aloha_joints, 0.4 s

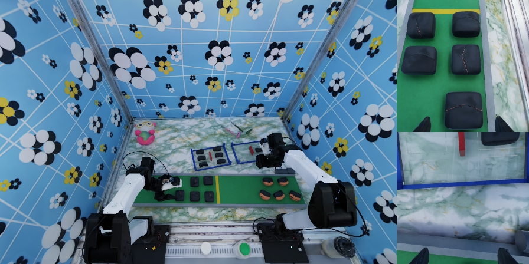R joints 4 83 57 -47 0 -2, 308 -288 101, 29 3 -96, 8 -100 0, 66. L joints -1 68 38 -59 45 89, 163 181 106, -2 -71 -71, -100 1 1, 63. Camera -112 64 893, 63 0 -77, -1 -100 -1
[-0.014, 1.179, 0.662, -1.030, 0.793, 1.547, 0.68, 0.063, 1.454, 1.000, -0.822, -0.008, -0.038, 0.72]

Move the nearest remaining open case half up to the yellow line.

[-0.014, 1.179, 0.662, -1.030, 0.793, 1.547, 0.68, 0.038, 1.164, 0.710, -0.685, 0.014, 0.000, 0.71]
